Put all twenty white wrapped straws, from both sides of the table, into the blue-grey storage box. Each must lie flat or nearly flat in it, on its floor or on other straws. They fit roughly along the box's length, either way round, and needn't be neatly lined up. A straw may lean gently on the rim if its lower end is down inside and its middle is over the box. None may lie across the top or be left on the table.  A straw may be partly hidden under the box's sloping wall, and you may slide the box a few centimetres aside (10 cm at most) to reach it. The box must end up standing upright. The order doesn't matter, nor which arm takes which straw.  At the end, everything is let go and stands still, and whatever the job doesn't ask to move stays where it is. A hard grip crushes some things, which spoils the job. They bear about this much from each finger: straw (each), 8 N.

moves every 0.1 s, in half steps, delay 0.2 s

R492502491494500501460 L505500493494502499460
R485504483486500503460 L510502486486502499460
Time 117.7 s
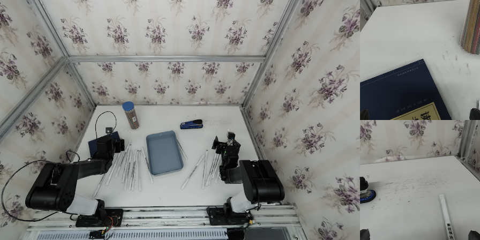C549 R571685378515521597599504484090 L407693378477548585597516517091

R470508459464502505460 L521504470464506494460
R459514441447504508470 L533496459447510489468
R451530424417506511480 L541498446422514486478
R453554411392510512495 L545518425399516482494
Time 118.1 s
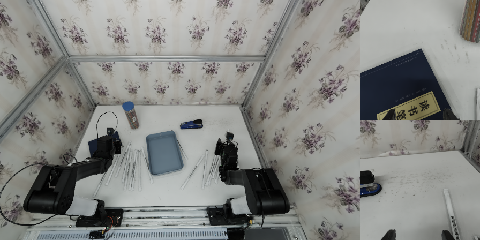C549 R565683374511529595599505487026 L410693376480558579598517512026

R456580392370510510500 L549546400379518482500
R453590368357510510500 L550564377367520482500
R451584355353510509500 L548574365371518483500
R447578343353510509500 L546564361383516485500
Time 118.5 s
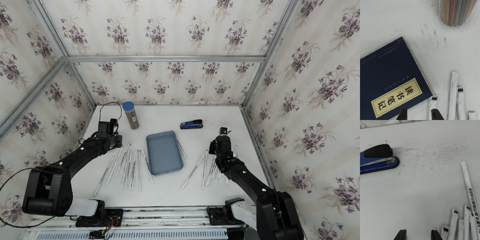C549 R555684369507566575599506486021 L416691373491587549599512498020

R450574340367510508500 L533548382415512489500
R457566343385510507500 L524534408440510493500
R470550373418508505500 L513516437465506496500
R479532410446508504500 L507504462479504498500
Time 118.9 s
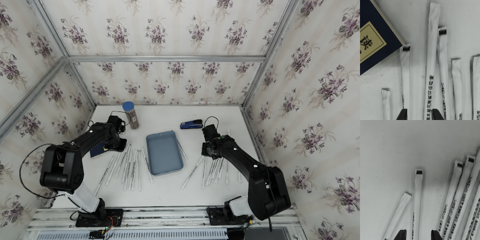C549 R545696353504598522599500483021 L422701360499600507599502489020

R490512447470506503500 L504498477487504498500
R497502470484506501500 L503498481489504498500
R500498480490504500500 L503496481490504500500
R501498484491504498500 L503496481490502500500
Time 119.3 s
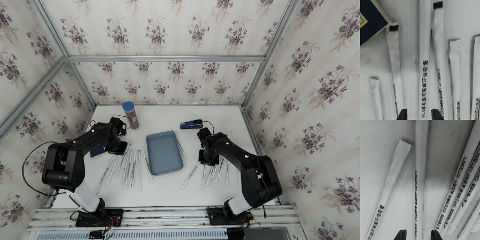C549 R542700344501600503598499481021 L422701357500600503599501488020

R503498483491502498500 L501496486492502499500
R503498485491502498500 L502498491494502499500
R502498487493502497500 L501500494
R501498494
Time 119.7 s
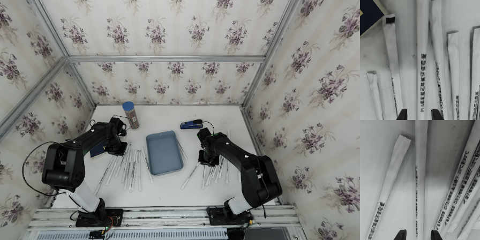C549 R543700343501600500598499480021 L423701355500600499599500487020

hold
hold
hold
hold
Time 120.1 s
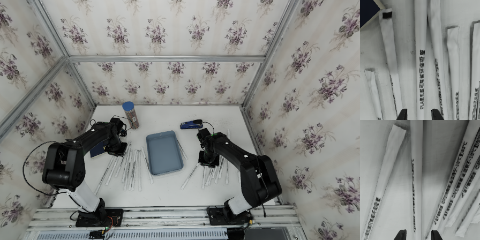C549 R543700342502600499598498480021 L423701355500600498599500486020

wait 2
R501512504 L501512504
R499524506 L503524504
R499538506 L503538504
R501548504 L504548499
R502546500 L501548496
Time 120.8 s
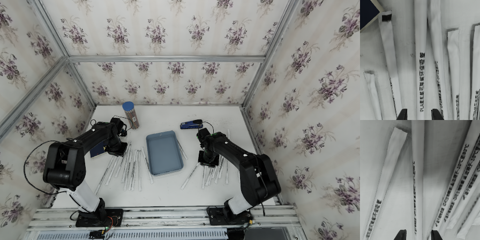C549 R542702343502600498598498480021 L423703356500600498599500486020

R502540502 L502542498
R500532502 L500532500
R502528500 L500528500
R502526500 L499526496
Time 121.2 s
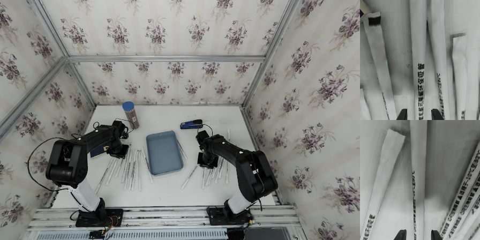C549 R542707343502600498598497480021 L423708356500600498599500486020

R504524497 L499526494
R504524497 L499524492
R505526495 L499524494
R505522495 L499520492
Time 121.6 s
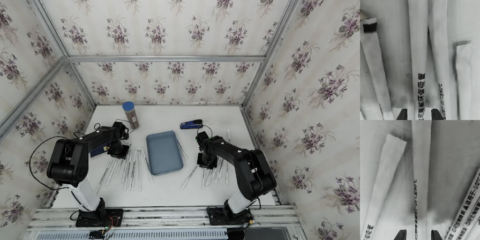C549 R542709343502600499598498480021 L423711356500600498599500486020

R505516493 L499516492
R505512493 L498512490
R505510493 L498512490
R505510493 L498512490
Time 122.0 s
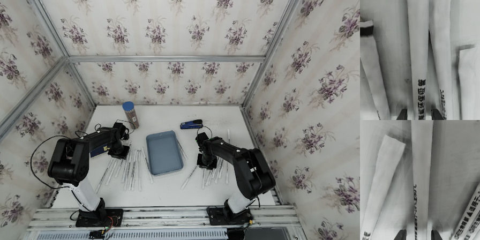C549 R542711344502600499598498480021 L423712356500600499599500486020

R505510493 L500512490
R505508493 L499508492
R503506495 L499508492
R503506495 L501508492
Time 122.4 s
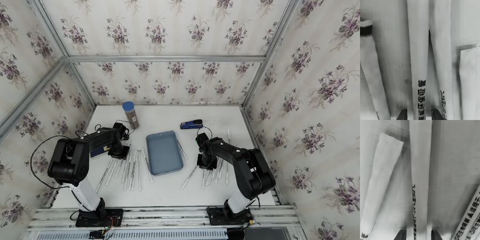C549 R542711343502600499598498480021 L423712356500600499599500486020

R503506495500498500487 L499506492498500500488
R503504495500498500487 L499506492498500500488
R507500495498498498494 L499500492498500500494
R505494493 L499494492
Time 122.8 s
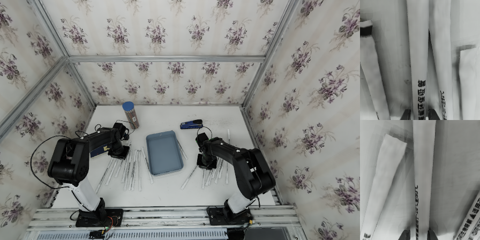C549 R542711344501600500598499480007 L423712356500600499599500486008

R503472493 L499474492
R501450494 L499456492
R474414511498492498500 L499418492
R441382535504486499500 L500382502
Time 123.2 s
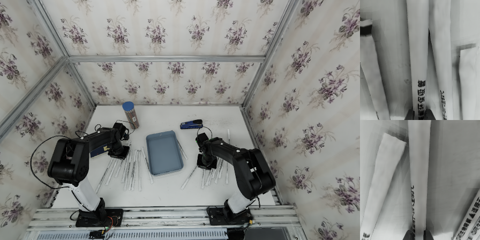C549 R542710342502600497598497480007 L423712355500600497599500486008

R399394557504472501500 L501380506506500501500
R379428559498464498500 L500398500
R370476557491458494500 L497440486
R369494559490454492500 L497464486
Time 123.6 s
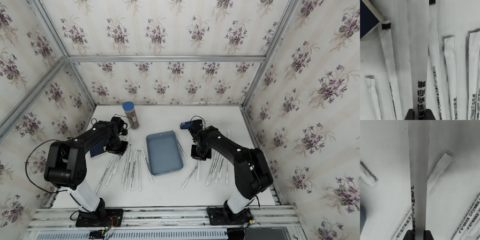C549 R524694355500600503600500495007 L423697357500600499599500486007

R375498560495456495500 L499472492
R381500559497460496500 L498472500
R420506539497470496500 L499472504
R451514521495480497500 L499474506506500501500
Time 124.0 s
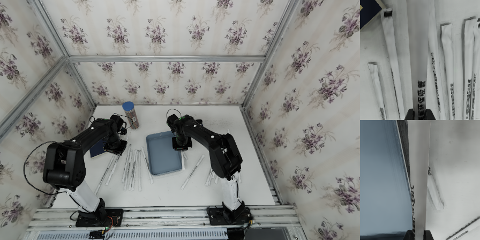C549 R503696365501600501599499514007 L423697355500600495599500486007

R486508503495488495500 L499476506508500501500
R496500499495492497500 L499482504
R498492500 L500490502
R498492502
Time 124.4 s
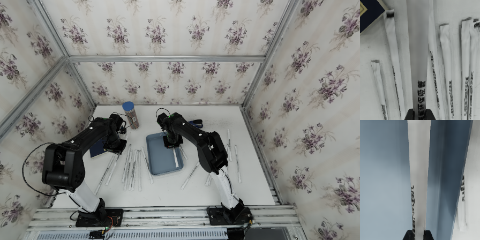C549 R497698367502600500598498522007 L423694355500600498599500486007

R498494502
R496496503
R496496503
hold
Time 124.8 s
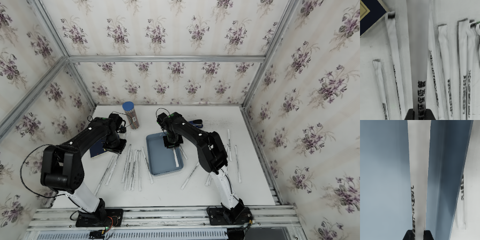C549 R497698367502600499597498523007 L423693355500600498599500486007

hold
hold
hold
hold
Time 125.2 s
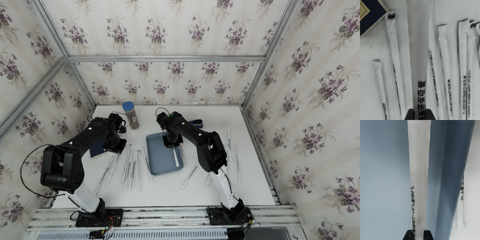C549 R497697367503600499597498524007 L423693355500600498599500486007

R500516500
R500532500
R500552500
R500566498
R498558502
R495548505
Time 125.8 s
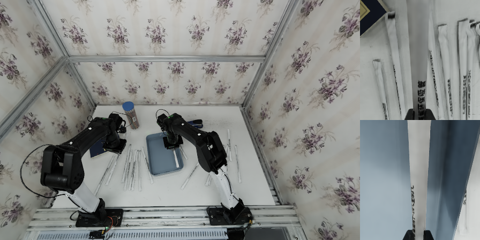C549 R497704367504600498597497524007 L423693355500600498599500486007

R495528505505502503512
R497518505503502504512
R498498502502502502507
R498480500
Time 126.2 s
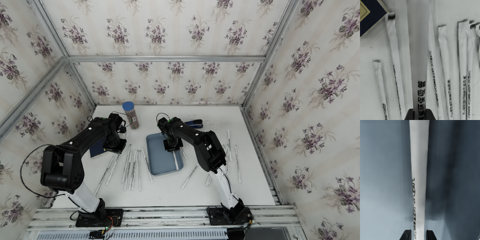C549 R497708367503600499597497524019 L423693355500600499599500486007

R500448500
R500416500
R502414500
R507428493
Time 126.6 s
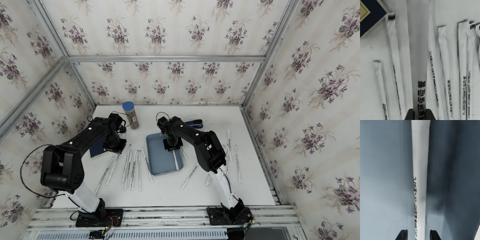C549 R495701369502600500597498524019 L423693355500600499599500486007

R512456486
R512474486
R517482481500506498500
R522484478500512500500
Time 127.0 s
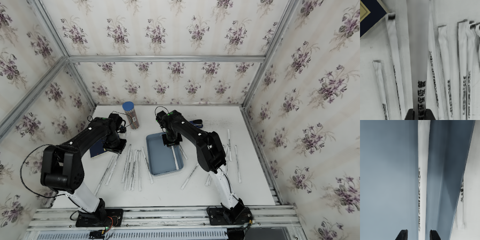C549 R496696368503600499597497524019 L423693355500600499599500486007

R547484455502532502500
R560474442507550503500
R575466431511572506500 L516502501498496500500
R575464435516588507500 L533502502498494498500
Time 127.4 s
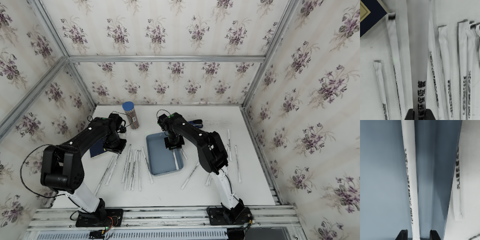C549 R504698358507600494599494512019 L424693355500600499599500486007

R581474432514598508500 L578502506498482498500
R583482430513602506500 L612498510500472498500
R572496438511590506500 L647498512500458498500
R562506448511576506500 L660502509500444498500
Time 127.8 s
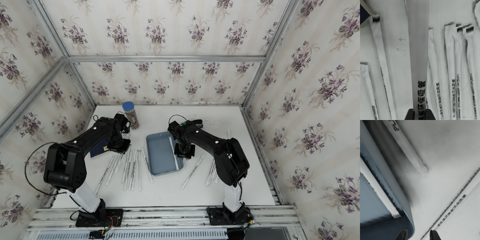C549 R517695346506600495597493475019 L434694356500600498599500488007

R536520473509552506500 L654508506498440498500
R518530489509534504500 L643514504496440499500
R503522504509522506500 L598518500496450499500
R501510506507514505500 L563522499496460501500
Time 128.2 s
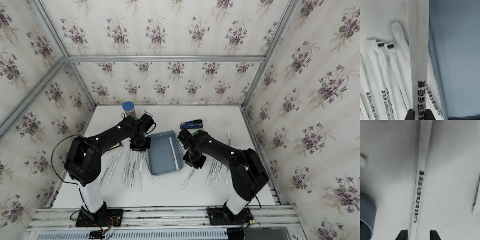C549 R526698338505600495585493449019 L464696359500600500600500508007

R499500506507510505500 L522514496496472501500
R503498504505508505500 L508504501498482500500
R504498501505508503500 L502498502498488498500
R504498501505506503500 L501498504500492498500
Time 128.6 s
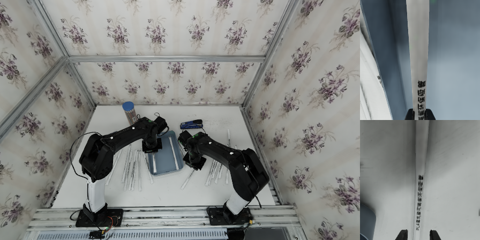C549 R525699339504600497584495446019 L469699358499600499598501520007

R504496499504504501500 L500498502
R502494500
R502496502
hold
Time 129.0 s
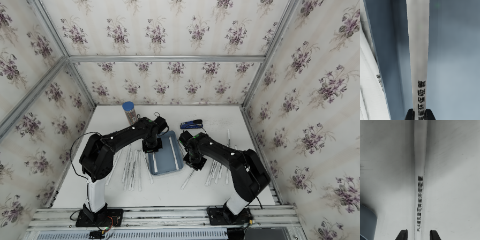C549 R526699339502600498583497444019 L469698358500600499598501522007

hold
hold
hold
hold
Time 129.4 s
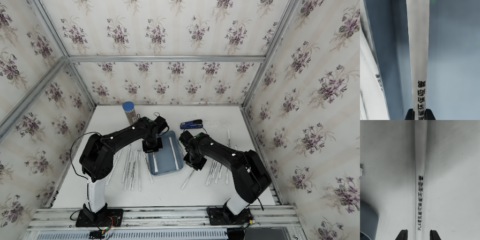C549 R526699339502600498583497444019 L470698358500600499597500523007

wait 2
R502522502 L498516500
R502542502 L498532502
R500558502 L498552502
R497566507 L498566498
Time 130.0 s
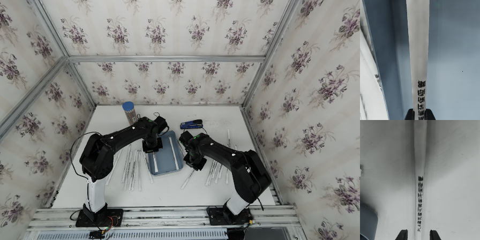C549 R526701338502600498583497444019 L470699359501600499597500523007

R494560509 L498560498
R494552511 L500548502
R494536511 L503528504502500500509
R494526509 L502518502502500500509
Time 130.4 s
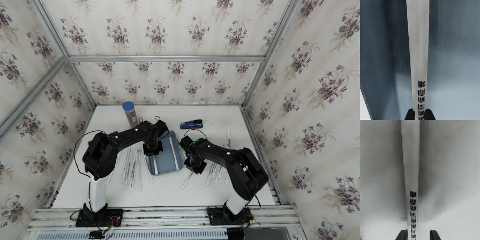C549 R526710338503600498583497444019 L469708358500600497597501523009

R497518507 L500500498500500500506
R499514504 L497484496
R502514500 L497450496500500500540
R502514498 L497418496500500500540
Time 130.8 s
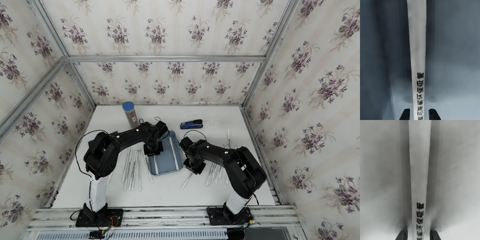C549 R526711339501600500583499444019 L470708359500600498597501523016

R502514498 L498412498502500500523
R502510498 L494420491
R502510498498500498489 L489446486
R502510498498500498489 L489462486
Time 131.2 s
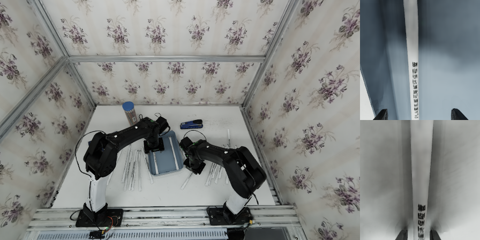C549 R526711339501600500583499444019 L471700360500600498597500523057

R502504498498500498495 L483472483
R502498498 L476472480504502497500
R502476498 L450474462504508497500
R500454500 L429478446504514497500
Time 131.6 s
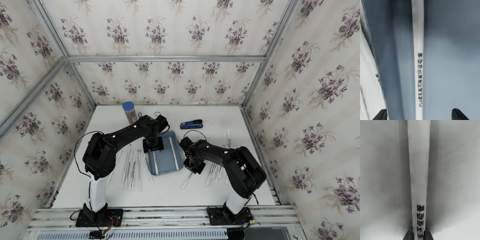C549 R526711339501600500583499444007 L469698358499600496597502524057

R479416518498486498500 L408480432506522497500
R457384541500474500500 L399480429507528495500
R430396564500448500500 L414494441509528494500
R423430565495426495500 L433510455509526494500
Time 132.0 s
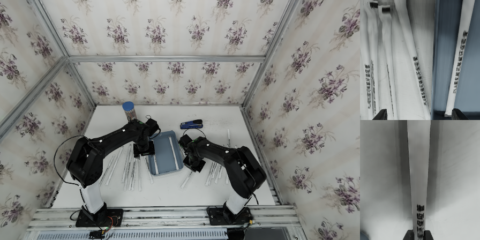C549 R522702344501600501584500446007 L454696347498600494598503519057

R418474562490408490500 L467526476508522497500
R414492563492398489500 L486532490508516497500
R416498564495402493500 L500520502509512496500
R418500562495408497500 L501508506509510496500
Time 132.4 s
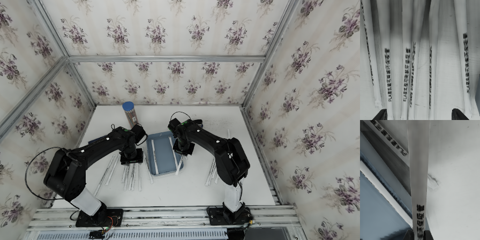C549 R505695361501600501599499485007 L445699341499600494599502512057

R441506541495430497500 L501500506508508497500
R461512521495450497500 L500498502506506497500
R485506497495470495500 L500496498506506499500
R490496492496480499500 L500496498504504499500
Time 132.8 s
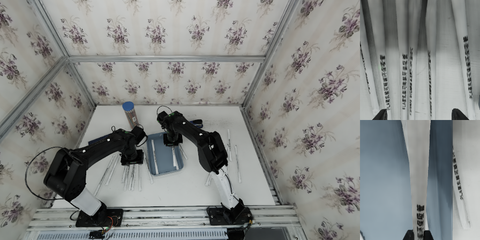C549 R496698370502600501599498515007 L446700342499600496599501510057

R491490494498488500500 L498496498
R489488496500492502500 L500496498
R489490496500494502500
R489490496500494502500
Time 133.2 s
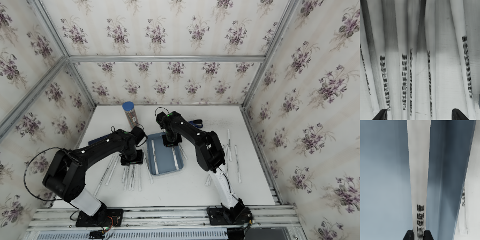C549 R496698369503600500598497521007 L446700341500600497600500509057

R491492496
R493496497
R497498496
hold
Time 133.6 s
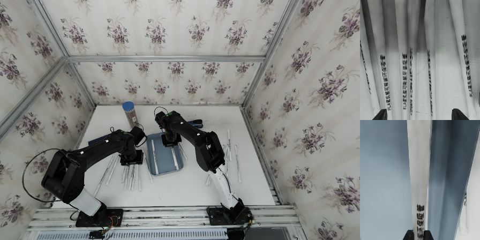C549 R494697369503600500597497523007 L446700341500600498600500509057

hold
hold
R498514500 L498520502
R498530502498502500500 L498542502
R498548502 L498560502
